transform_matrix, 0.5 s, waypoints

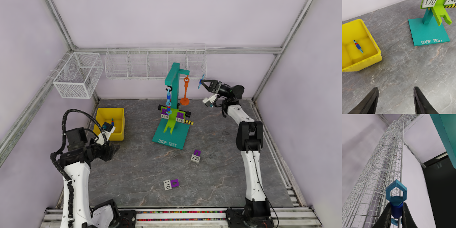R 611 -133 285, 29 92 25, -74 5 67, 15. L 268 315 205, 64 -30 -70, -44 -90 -2, 52. Camera -102 56 877, 63 -1 -77, -1 -100 1
right matrix: -0.611 -0.737 0.291 0.611 0.380 0.049 0.924 -0.133 -0.695 0.674 0.250 0.285; gripper: 0.015
left matrix: 0.625 -0.443 0.642 0.268 -0.324 -0.896 -0.303 0.315 0.710 -0.018 -0.704 0.205; gripper: 0.052

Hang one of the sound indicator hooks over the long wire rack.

right matrix: -0.619 -0.729 0.293 0.609 0.380 0.050 0.924 -0.133 -0.688 0.683 0.246 0.277; gripper: 0.000
left matrix: 0.626 -0.443 0.642 0.268 -0.324 -0.896 -0.303 0.315 0.710 -0.018 -0.704 0.205
